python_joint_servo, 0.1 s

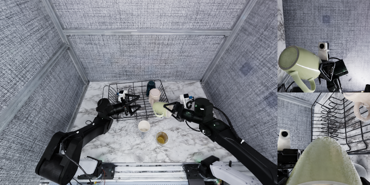R joints 20 59 40 -8 -31 57, 276 -106 238, 54 74 -39, 5 -49 -87, 81. L joints -16 82 34 55 55 -98, 301 68 273, 31 -95 6, 0 7 100, 95. Camera -61 65 795, 64 0 -77, 0 -100 0
right.servo_j([0.357, 1.030, 0.706, -0.143, -0.542, 0.998])
right.gripper.move(0.081)
left.servo_j([-0.280, 1.428, 0.586, 0.966, 0.961, -1.707])
left.gripper.move(0.095)

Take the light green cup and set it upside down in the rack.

right.servo_j([0.386, 1.051, 0.703, 0.153, -0.564, 1.063])
right.gripper.move(0.040)
